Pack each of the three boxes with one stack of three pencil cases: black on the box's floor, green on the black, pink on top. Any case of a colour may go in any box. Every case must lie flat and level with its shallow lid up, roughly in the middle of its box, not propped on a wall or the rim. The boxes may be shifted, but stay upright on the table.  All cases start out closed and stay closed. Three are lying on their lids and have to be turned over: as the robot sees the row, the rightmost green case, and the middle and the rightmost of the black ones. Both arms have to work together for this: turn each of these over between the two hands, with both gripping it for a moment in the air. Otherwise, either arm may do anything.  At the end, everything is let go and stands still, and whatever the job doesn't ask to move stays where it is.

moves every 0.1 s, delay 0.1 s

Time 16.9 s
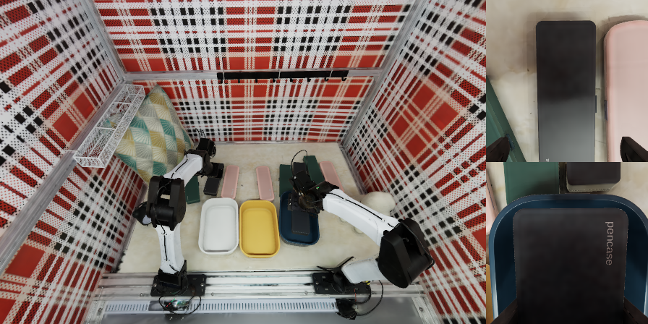C551 R560698350501595532599503486068 L452703396508592538598498483087

L500499498
hold
hold
hold
L501498501
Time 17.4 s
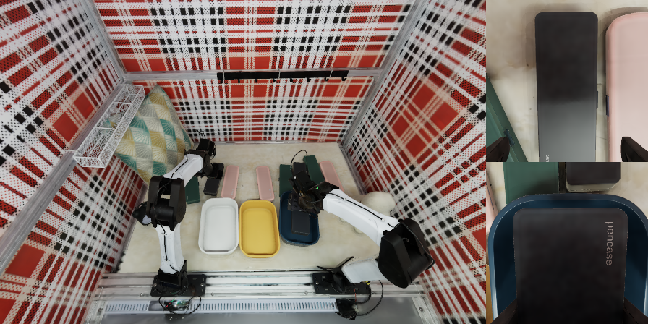C551 R560698350502595532599503486068 L452704395508593537598498483087

L501498501
L501498501
L500498502
L500498501
L501498501
L501498501
L501498501
L500498501
L500498501
L500498501
R500513500 L500510501
R500526499 L500522502
R499538500 L500536501
R496541505501500501490 L500546499
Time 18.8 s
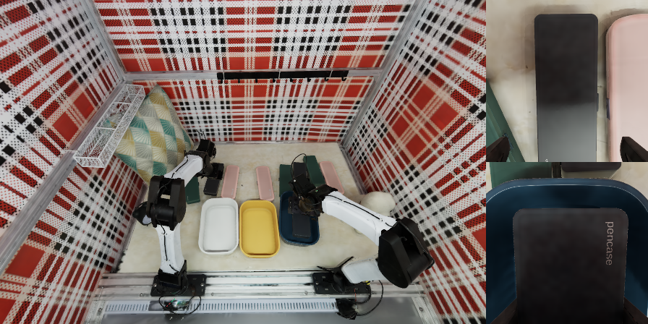C551 R561705346503596529599501486068 L452707395508592538598498482087

R494538510502500502490 L500544500
R493532512504500503490 L500537501
R492522513505500504490 L500521503
R493516512505500503490 L501512504
R493508512504500503490 L500508502
